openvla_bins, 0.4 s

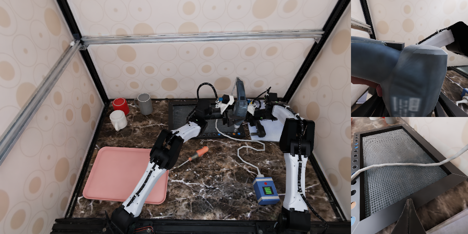R 369 4 1092, -72 14 68, 42 -69 59, 0. L 308 -26 897, 98 -8 -16, -3 81 -59, 76. Camera 877, -3 -65 -76

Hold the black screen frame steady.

128 128 128 128 128 128 0 128 129 130 128 128 128 98
